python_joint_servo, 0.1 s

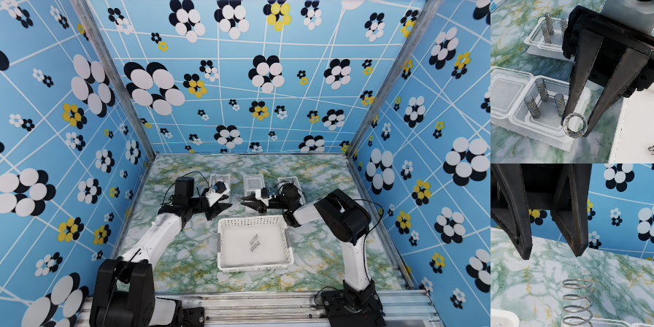R joints 28 122 54 71 -56 -11, 356 39 156, 11 99 3, 96 -11 24, 15. L joints -12 84 54 -12 49 40, 338 105 193, 31 -84 -45, -95 -31 -7, 35. Camera -74 84 878, 66 -7 -75, -10 -99 1
right.servo_j([0.490, 2.128, 0.942, 1.243, -0.975, -0.197])
right.gripper.move(0.015)
left.servo_j([-0.208, 1.468, 0.942, -0.206, 0.852, 0.690])
left.gripper.move(0.035)

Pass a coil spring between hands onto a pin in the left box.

right.servo_j([0.480, 2.128, 0.952, 1.306, -0.950, -0.184])
right.gripper.move(0.000)
left.servo_j([-0.219, 1.486, 0.963, -0.191, 0.839, 0.676])
